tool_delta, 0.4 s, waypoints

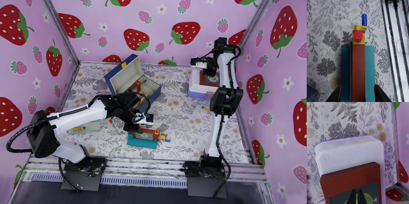R 309 717 691, -13 93 35, 26 -31 91, 4. L -51 761 354, 52 85 -8, -16 0 -99, 43. Camera 911, 1 83 56, 100 -1 0

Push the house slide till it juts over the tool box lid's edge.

R467562519477486490499 L501500499500500500501
